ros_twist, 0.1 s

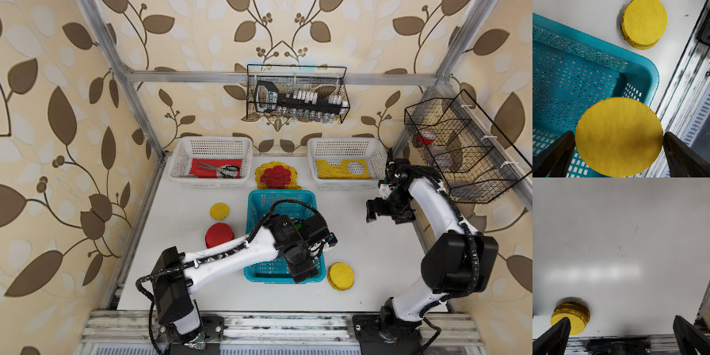R 300 -332 151, -1 0 -100, -7 -100 0, 93. L 152 -32 176, 7 -27 -96, -95 -31 1, 81. Camera -99 76 900, 62 -1 -79, -1 -100 0

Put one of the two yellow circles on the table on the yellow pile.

right_twist: {linear: {x: 0.000, y: 0.000, z: 0.000}, angular: {x: 0.00, y: 0.00, z: 0.00}}
right_gripper: {position: 0.093}
left_twist: {linear: {x: 0.006, y: -0.154, z: -0.011}, angular: {x: -0.02, y: -0.03, z: -0.21}}
left_gripper: {position: 0.078}
